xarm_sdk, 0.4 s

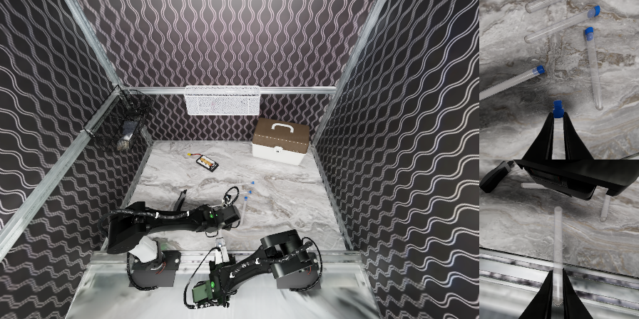R 21 16 47, 69 13 -71, 18 -98 -1, 13. L 177 9 54, 45 -16 -88, -29 -96 2, 14. Camera -135 -57 891, 63 0 -78, 0 -100 0
right.set_servo_cartesian([20.9, 15.7, 46.9, -178.9, -44.8, 9.4])
right.set_gripper_position(120)
left.set_servo_cartesian([176.6, 9.3, 53.5, 178.6, -28.6, -16.2])
left.set_gripper_position(127)

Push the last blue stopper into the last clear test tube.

right.set_servo_cartesian([16.0, -11.4, 54.2, -180.4, -45.0, 23.9])
right.set_gripper_position(0)
left.set_servo_cartesian([176.7, 45.9, 55.6, 179.8, -29.2, -35.6])
left.set_gripper_position(0)
